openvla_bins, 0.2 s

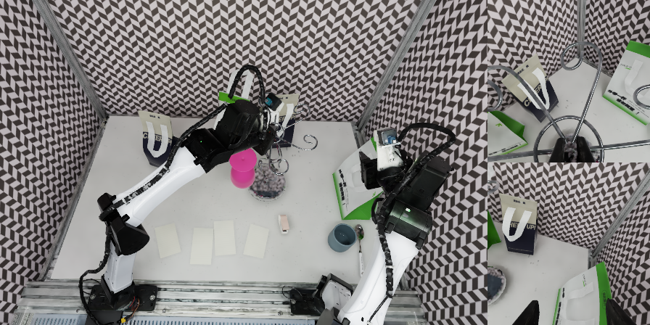R 328 -23 716, -3 -58 81, 96 -24 -14, 52. L 79 -94 781, 63 -28 72, 69 64 -35, 12. Camera 970, 3 -55 -83

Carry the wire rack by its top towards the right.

128 128 128 128 128 128 143 128 132 134 127 127 128 0
